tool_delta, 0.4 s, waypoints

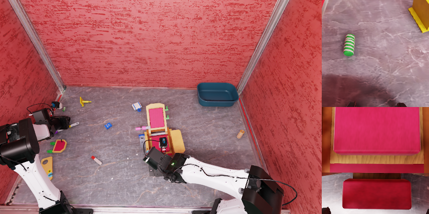R 34 790 319, -7 87 49, 99 -1 16, 87. L -517 856 599, 0 62 79, 100 -2 2, 36. Camera 872, 2 78 63, 100 -2 0

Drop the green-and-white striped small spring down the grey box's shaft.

R500499500499500501501 L531470497505516500499
